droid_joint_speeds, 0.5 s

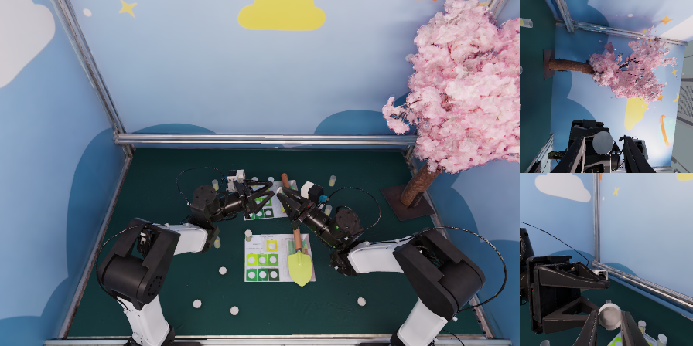R joints 35 99 37 74 -16 2, 354 -9 238, 63 75 18, 76 -64 0, 21. L joints -21 102 45 65 45 -104, 371 29 235, 39 -92 10, 10 15 98, 36. Camera -129 64 895, 65 -1 -76, 0 -100 1

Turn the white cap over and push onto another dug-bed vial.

[0.00, 0.00, 0.00, 0.00, 0.00, 0.00, 0.91, -0.02, -0.01, 0.02, -0.05, -0.03, 0.00, 0.61]
